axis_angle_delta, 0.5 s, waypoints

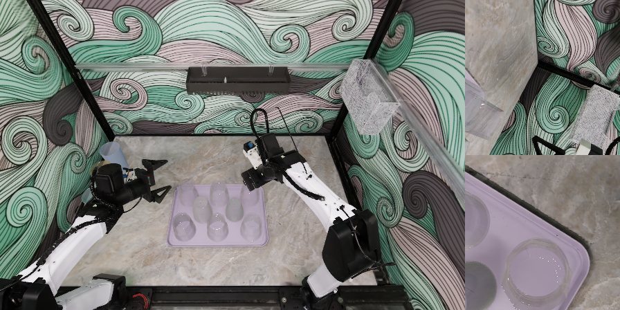R 361 -137 180, 43 25 -86, 53 -84 2, 88. L 334 171 227, 69 -65 -31, 42 0 91, 96. Camera -129 -58 877, 65 0 -76, 0 -100 -1

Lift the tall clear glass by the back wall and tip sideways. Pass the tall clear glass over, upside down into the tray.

right position: 0.4 -2.4 2.0; rotation: 0.28 -0.31 -0.91 10.1; gripper: 8.8
left position: 0.0 0.0 0.0; rotation: 0.08 1.00 -0.03 0.1; gripper: 9.7
